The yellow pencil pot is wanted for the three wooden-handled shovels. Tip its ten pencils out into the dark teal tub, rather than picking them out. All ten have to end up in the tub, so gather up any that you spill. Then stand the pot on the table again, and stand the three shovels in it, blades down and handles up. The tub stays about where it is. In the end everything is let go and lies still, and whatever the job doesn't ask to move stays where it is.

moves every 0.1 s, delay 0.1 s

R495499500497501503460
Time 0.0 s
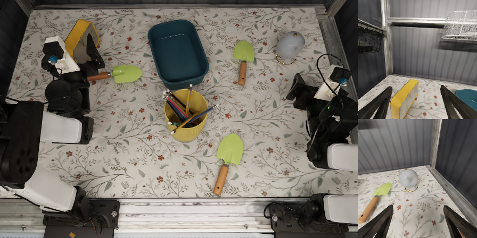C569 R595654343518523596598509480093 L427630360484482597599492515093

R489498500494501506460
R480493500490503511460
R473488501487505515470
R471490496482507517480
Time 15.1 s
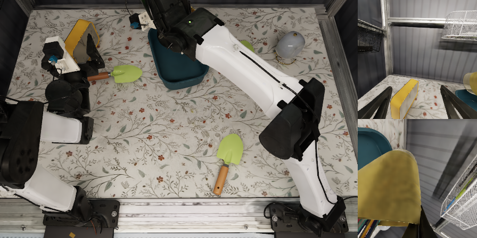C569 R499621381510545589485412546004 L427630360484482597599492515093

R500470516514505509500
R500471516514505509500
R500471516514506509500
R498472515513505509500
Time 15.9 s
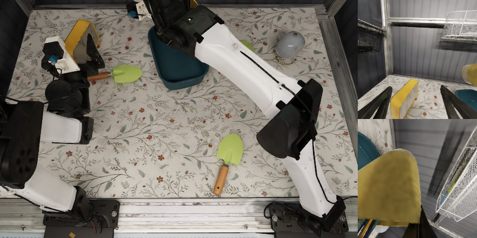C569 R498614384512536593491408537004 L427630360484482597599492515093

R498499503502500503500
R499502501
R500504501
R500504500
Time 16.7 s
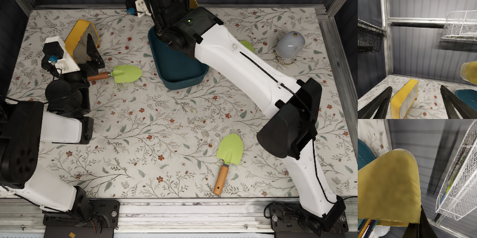C569 R498614385511534593494406535004 L427630360484482597599492515093

hold
hold
R498494502506500505500
R497490505512500510500
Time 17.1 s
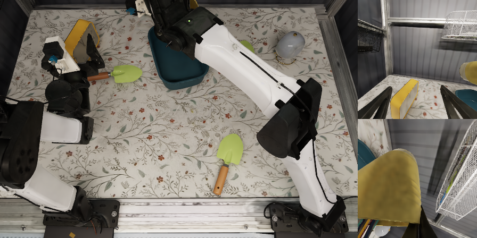C569 R498614386511533594494406534004 L427630360484482597599492515093

R499485504518500515500
R502467502523500520500
R505445501529500525500
R505429501533500528500
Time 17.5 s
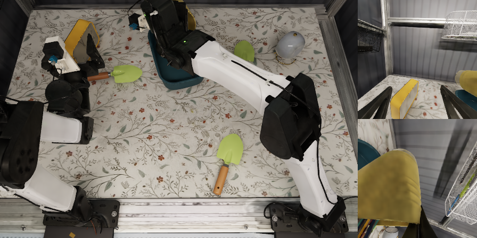C569 R497628387510529595499405530004 L427630360484482597599492515093

R504427500529500524500
R506432497528500524500
R508440493528500524500
R512458489526499523500
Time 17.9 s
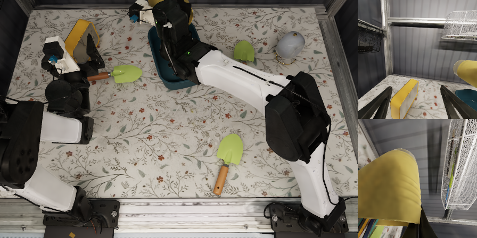C569 R498621388507511599518402509004 L427630360484482597599492515093

R514471488524498522500
R514478487522497521500
R513478486522496522500
R511478486522495525500
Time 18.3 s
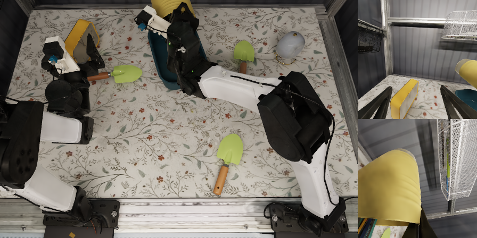C569 R502626385508498600530405496004 L427630360484482597599492515093

R508482485521493526500
R505490487519491525500
R503500489517490523500
R501508492514489522500
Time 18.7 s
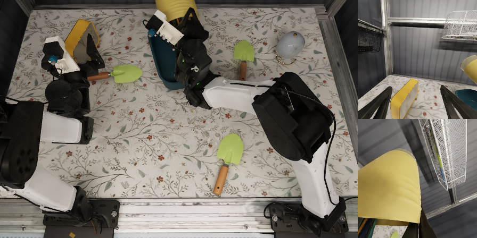C569 R507626381509486599548414484004 L427630360484482597599492515093

R499516493512488520500
R497518495509487519500
R495515496507486519500
R495509496506485520500
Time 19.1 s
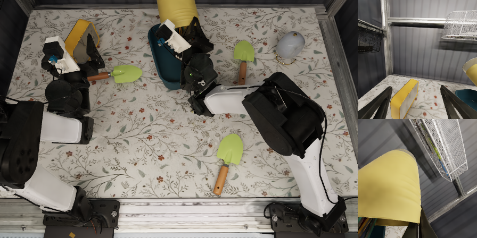C569 R509633380507481598563424481004 L427630360484482597599492515093

R495505495506484522500
R495504494505483522500
R495504493504483522500
R495503492503483522500
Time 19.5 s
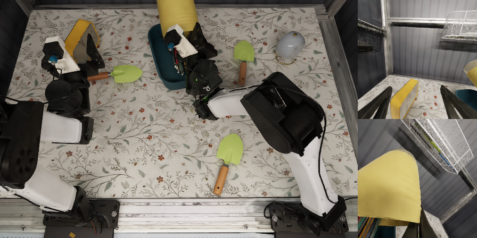C569 R511637379502480598577437486004 L427630360484482597599492515093

R494500492504483522500
R494496492504484522500
R494492492505484522500
R494491492504484521500
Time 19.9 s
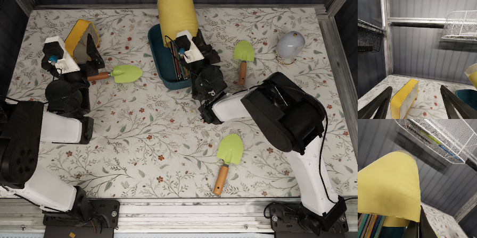C569 R512642377496482598588452495004 L427630360484482597599492515093

R494491492504484520500
R493490494504484519500
R492488495504485519500
R491486497504485518500
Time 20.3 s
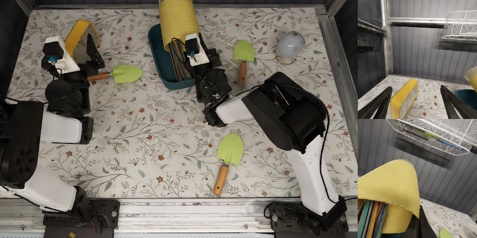C569 R513644376490482598594467503004 L427630360484482597599492515093

R491486499504486518500
R490485500504486516500
R490485501504487515500
R489482504506488513500
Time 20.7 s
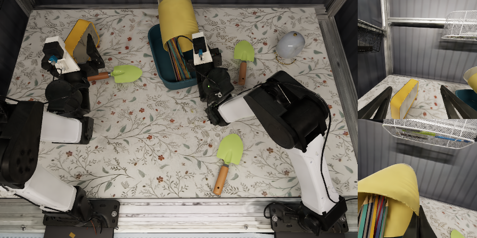C569 R513645377485482597598481511003 L427630360484482597599492515093

R488478507508489512500
R486472514510492509500
R485470519512494505500
R485472522512496501500
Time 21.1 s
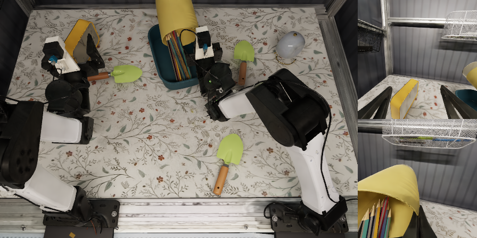C569 R512640380483476596598490515003 L427630360484482597599492515093

R485476523511498498500
R485480524510499495500
R484483525509501492500
R485489521507501491500
